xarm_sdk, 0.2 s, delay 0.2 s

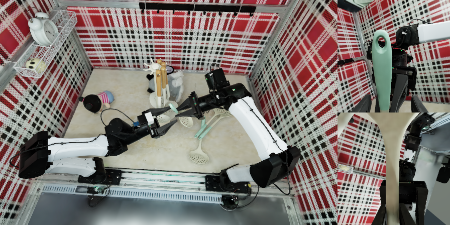R 182 -53 326, -17 90 -39, -90 -31 -31, 14. L 146 -26 360, 33 -86 38, -85 -44 -27, 51. Camera -196 -35 885, 56 3 -83, 6 -100 1
right.set_servo_cartesian([181.7, -52.6, 325.8, -141.7, 60.2, -36.8])
right.set_gripper_position(130)
left.set_servo_cartesian([145.7, -25.9, 360.1, -35.7, -61.9, 149.9])
left.set_gripper_position(463)

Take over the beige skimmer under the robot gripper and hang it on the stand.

right.set_servo_cartesian([181.6, -52.5, 325.9, -141.6, 60.3, -36.6])
right.set_gripper_position(0)
left.set_servo_cartesian([150.5, -35.0, 383.5, -32.9, -59.2, 147.9])
left.set_gripper_position(455)
